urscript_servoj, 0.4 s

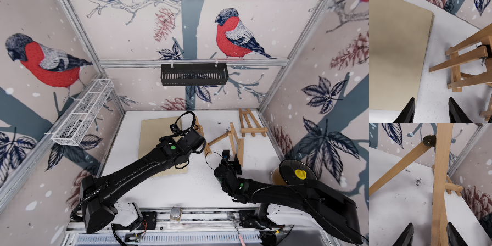R joints 57 75 21 17 74 9, 267 -192 130, 92 -34 -18, -23 -87 44, 44. L joints -52 86 80 -52 -30 -66, 289 65 224, 67 -4 -74, 27 -92 29, 44. Camera -50 62 797, 64 0 -77, -1 -100 -1
servoj([0.9911, 1.3162, 0.3652, 0.2927, 1.2960, 0.1563]) # right
rq_move(136) # right
servoj([-0.9154, 1.5052, 1.3904, -0.9127, -0.5286, -1.1582]) # left
rq_move(135) # left

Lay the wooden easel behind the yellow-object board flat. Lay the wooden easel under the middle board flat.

servoj([0.9912, 1.3003, 0.3633, 0.2925, 1.3265, 0.1598]) # right
rq_move(135) # right
servoj([-1.0466, 1.8797, 1.9002, -1.2671, -0.7558, -1.2981]) # left
rq_move(136) # left
